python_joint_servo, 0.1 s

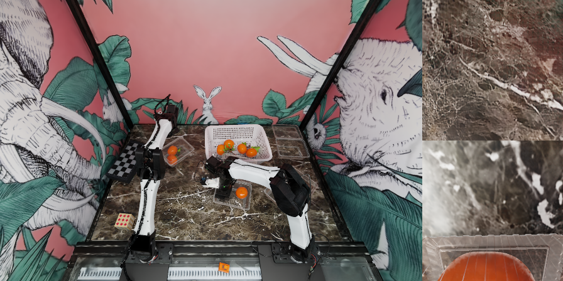R joints 49 118 85 -57 1 -26, 251 -15 37, 0 -1 -100, 97 -26 0, 72. L joints -4 148 142 -62 -24 -43, 580 315 92, 37 36 -85, 68 -73 -1, 79. Camera -122 61 882, 64 -1 -77, 0 -100 1
right.servo_j([0.860, 2.058, 1.490, -1.002, 0.011, -0.461])
right.gripper.move(0.072)
left.servo_j([-0.077, 2.576, 2.477, -1.088, -0.421, -0.749])
left.gripper.move(0.079)

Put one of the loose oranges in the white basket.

right.servo_j([0.858, 2.057, 1.471, -0.989, 0.009, -0.463])
right.gripper.move(0.071)
left.servo_j([-0.077, 2.569, 2.457, -1.077, -0.418, -0.746])
left.gripper.move(0.080)
